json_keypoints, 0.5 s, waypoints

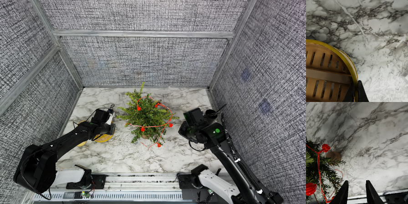R 193 -221 222, 49 16 -86, -38 -85 -37, 27. L 294 207 74, 49 -14 -86, -22 -97 4, 7. Camera -138 -51 860, 64 -1 -77, -1 -100 1
{"right": {"points": [135.0, -239.6, 325.0, 202.4, -200.5, 230.8, 184.5, -240.6, 213.2]}, "left": {"points": [235.5, 224.2, 177.2, 291.1, 194.1, 74.3, 297.1, 219.9, 73.4]}}

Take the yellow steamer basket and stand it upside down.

{"right": {"points": [184.8, -282.6, 322.7, 242.7, -251.9, 219.3, 226.6, -295.6, 208.5]}, "left": {"points": [241.5, 223.9, 168.1, 302.5, 199.8, 67.1, 306.9, 219.3, 67.0]}}
